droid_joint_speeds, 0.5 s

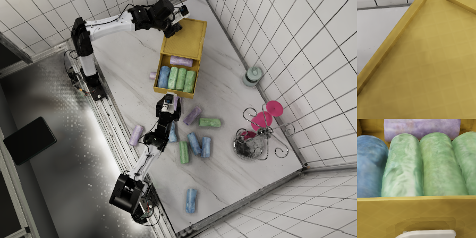R joints 38 78 40 15 -12 -5, 304 -17 192, 58 73 -37, 78 -62 0, 60. L joints -5 101 93 -39 0 0, 486 264 236, 69 -6 -73, -8 -100 0, 0. Camera 163 -364 1391, 10 20 -97, 89 -45 0

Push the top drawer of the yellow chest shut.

[0.00, 0.00, 0.00, 0.00, 0.00, 0.00, 0.35, 0.00, 0.00, 0.00, 0.00, 0.00, 0.00, 1.00]
